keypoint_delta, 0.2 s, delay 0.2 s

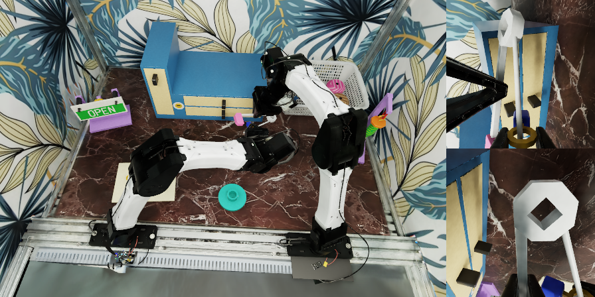R 129 696 562, -31 95 8, 23 16 -96, 7. L 113 703 501, -4 40 92, -2 92 -40, 22. Camera 848, 2 86 52, 100 -2 0

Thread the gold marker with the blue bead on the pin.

R500500500501501494498499506 L500500500500516493500484507
